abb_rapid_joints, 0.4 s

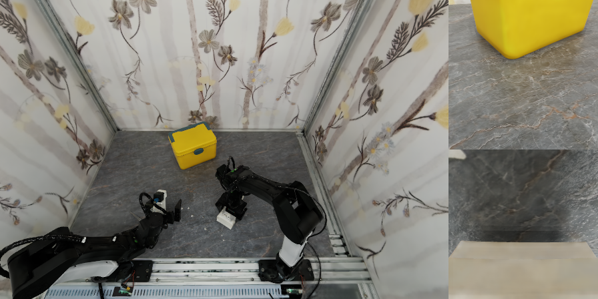R joints 38 100 67 -62 -15 69, 195 -91 58, -23 15 -96, -53 -85 -1, 72. L joints -49 67 3 41 -39 -15, 250 165 82, 93 -17 -31, -18 -98 0, 95. Camera -130 -58 888, 64 -1 -77, -1 -100 1
T_ROB_R: MoveAbsJ [38.1,99.7,67.3,-62.0,-15.3,69.4], vmax, fine, tool0;
T_ROB_R: g_MoveTo 72.4;
T_ROB_L: MoveAbsJ [-49.1,67.3,2.8,41.1,-38.6,-15.4], vmax, fine, tool0;
T_ROB_L: g_MoveTo 94.8;

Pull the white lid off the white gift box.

T_ROB_R: MoveAbsJ [35.2,97.4,66.2,-63.9,-19.1,73.9], vmax, fine, tool0;
T_ROB_R: g_MoveTo 68.6;
T_ROB_L: MoveAbsJ [-74.6,77.7,13.0,29.3,-47.5,-26.8], vmax, fine, tool0;
